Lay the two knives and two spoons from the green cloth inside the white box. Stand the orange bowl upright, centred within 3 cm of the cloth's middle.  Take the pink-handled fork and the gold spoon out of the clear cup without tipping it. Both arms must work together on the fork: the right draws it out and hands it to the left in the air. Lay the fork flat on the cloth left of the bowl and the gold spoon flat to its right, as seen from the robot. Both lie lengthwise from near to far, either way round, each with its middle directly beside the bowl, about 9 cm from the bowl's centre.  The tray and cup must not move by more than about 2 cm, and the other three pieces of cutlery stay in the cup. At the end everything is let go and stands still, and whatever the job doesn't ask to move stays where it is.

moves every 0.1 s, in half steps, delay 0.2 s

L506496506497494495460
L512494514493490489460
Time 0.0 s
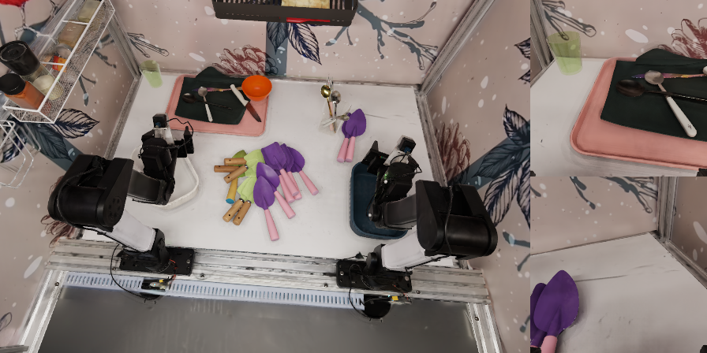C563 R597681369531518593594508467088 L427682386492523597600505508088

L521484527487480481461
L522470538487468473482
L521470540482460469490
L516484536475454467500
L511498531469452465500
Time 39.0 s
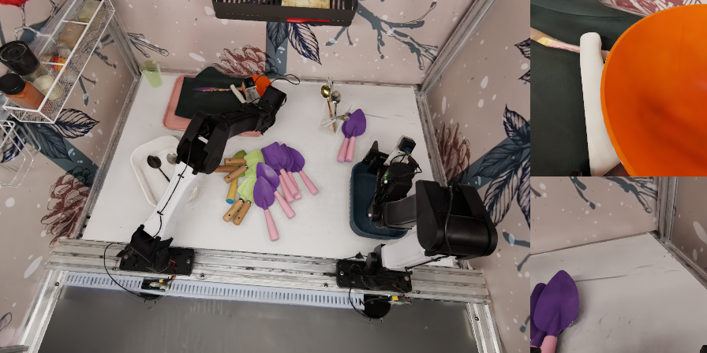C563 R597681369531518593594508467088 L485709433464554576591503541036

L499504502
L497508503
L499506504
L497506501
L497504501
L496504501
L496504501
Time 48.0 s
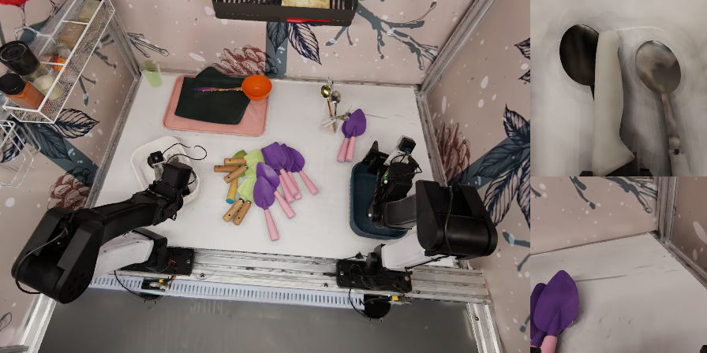C563 R597681369531518593594508467088 L423705351466568565591506541024

L510480516516502495490
L508480515514502494490
L508480515514502496490
L506482514512502495490
L507486513509502497490
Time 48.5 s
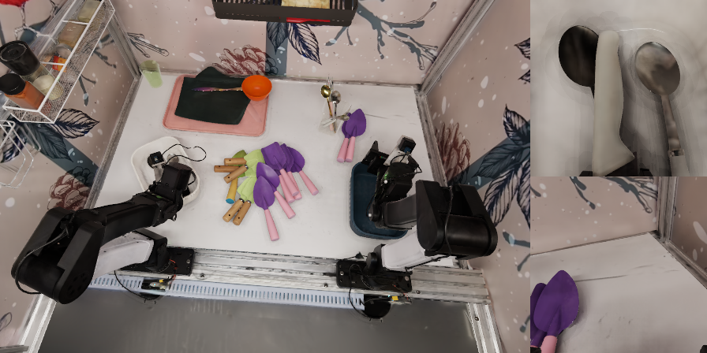C563 R597681369531518593594508467088 L424705352467566567591504541024

L504492508
L503496503
hold
hold
hold
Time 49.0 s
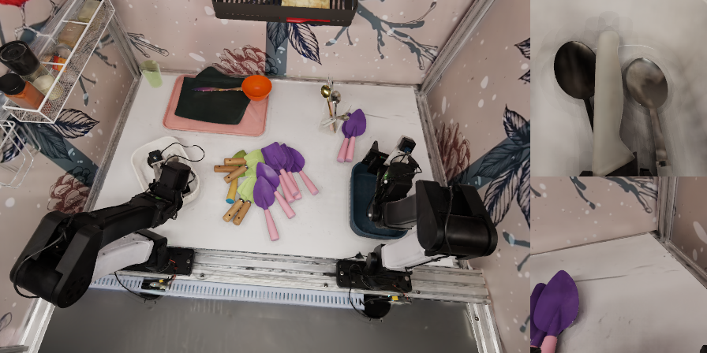C563 R597681369531518593594508467088 L424703353468564570591501541024

hold
L500502500498500499516
L500502500498500499516
L500502500497500501514
L502502501
L502500501
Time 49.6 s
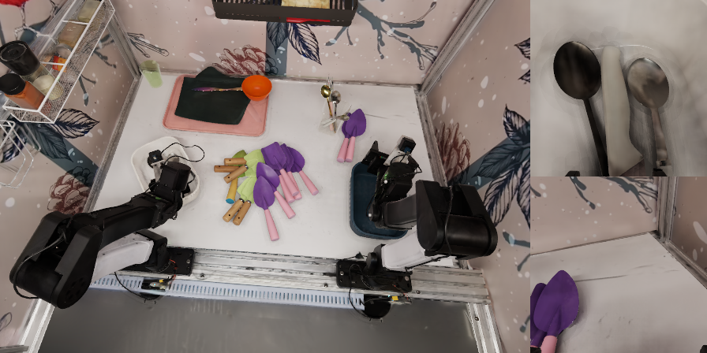C563 R597681369531518593594508467088 L424703353468564570591501541039

hold
hold
hold
L499476502
L499454502
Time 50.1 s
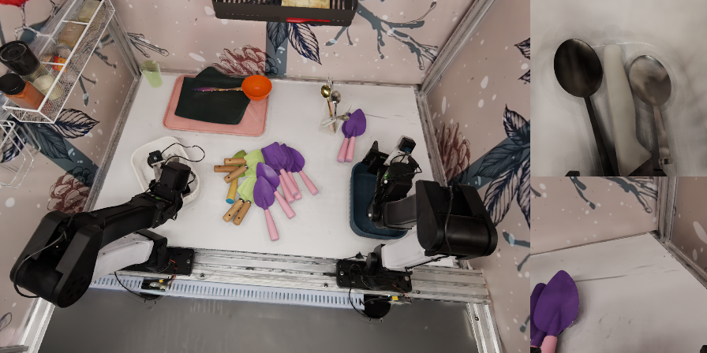C563 R597681369531518593594508467088 L424704353468565569591502541039

L500416506
L500396506500502500500
L505420525493506502500
L510458541486512504500
L511490554484516505500
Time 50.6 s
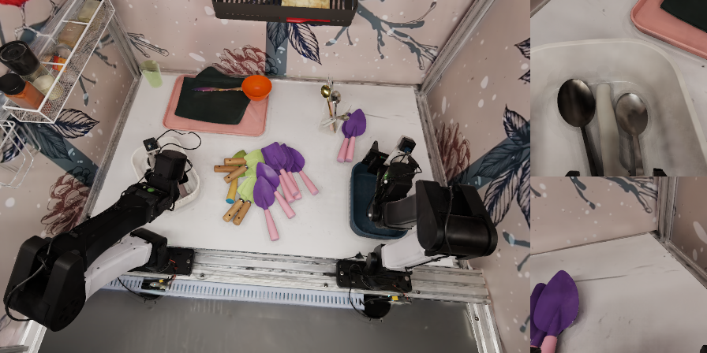C563 R597681369531518593594508467088 L426685358470560574592496540039

L518508564486520504500
L526500579496522501500
L533490596503522497500
L527486575508518496500
L525484575508518494500
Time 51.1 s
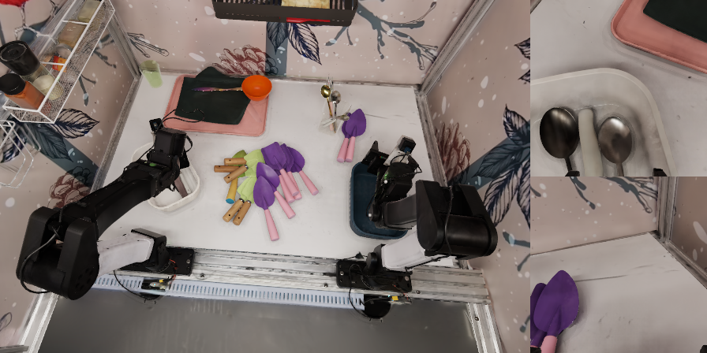C563 R597681369531518593594508467088 L428687370473569568595505532039

L526486579508518496500
L528492597506520495500
L523490574508516496500
L522490572508516496500
L524490577506518495500
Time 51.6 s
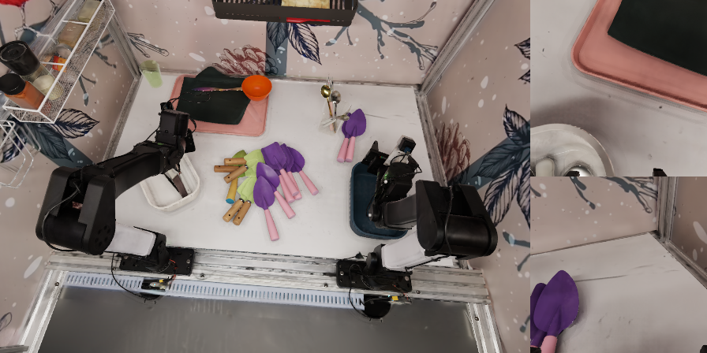C563 R597681369531518593594508467088 L432688384481569569597504523039

L527492596505520497500
L520492571505516497500
L520494569505516497500
L522496572503516497500
L526498592503518497500
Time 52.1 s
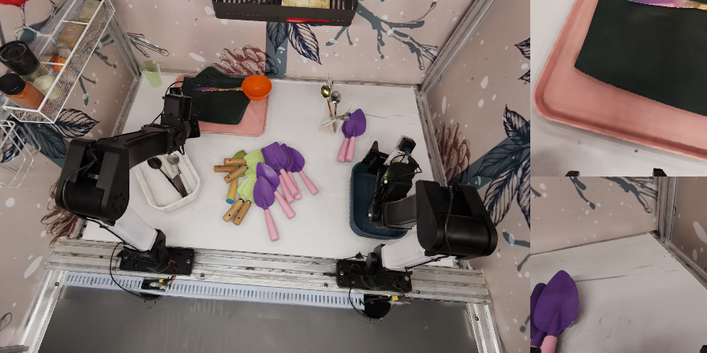C563 R597681369531518593594508467088 L436689397488570571599503514039

L519500567503514497500
L518502564501516496500
L518502569501518498500
L522504584501518498500
L523508587499520497500
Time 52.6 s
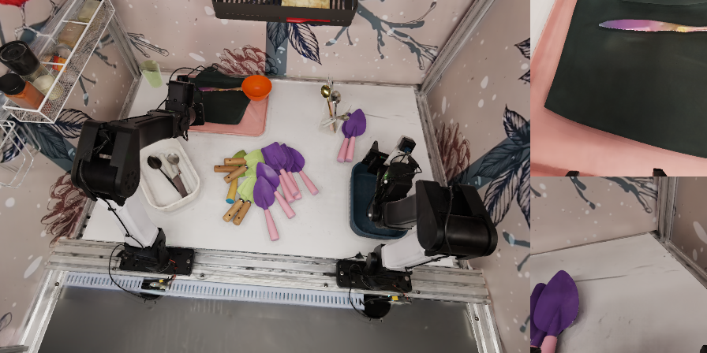C563 R597681369531518593594508467088 L440689411494570572600502506039

L524512583496522499500
L520514565496518499500
L516514555494516498500
L517516547494516498500
L513516546494514498500
